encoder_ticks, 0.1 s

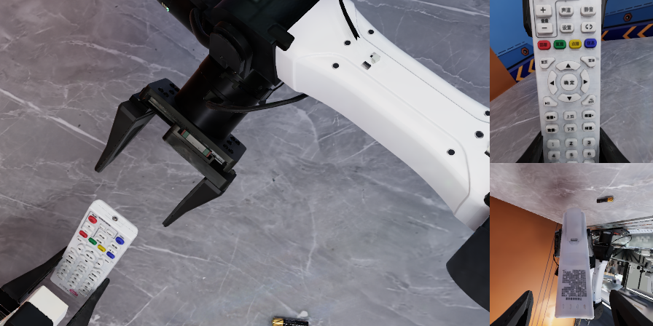R joints 28 130 123 -78 -62 81, 337 38 210, -36 80 -48, -82 -52 -25, 73. L joints -10 86 14 59 44 23, 295 130 128, 57 -81 -16, -81 -52 -25, 49. Camera 150 -3 768, 30 -10 -95, -32 -95 0
2362,3524,3451,1165,1348,2966,73,1932,3030,2203,2723,2549,2313,49

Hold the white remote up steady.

2366,3503,3444,1147,1335,2967,72,1930,3028,2203,2716,2544,2313,6
